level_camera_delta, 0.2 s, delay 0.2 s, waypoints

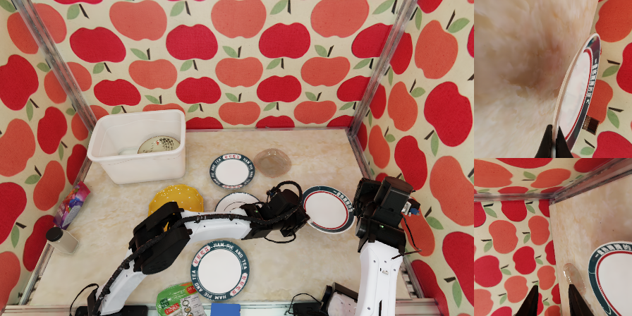R 354 638 431, 21 46 86, -11 89 -45, 32. L 211 777 406, 74 58 35, 52 -82 25, 5. Camera 858, -1 76 64, 100 1 0

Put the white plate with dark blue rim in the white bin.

R500500500500501500501 L500503500499500502495
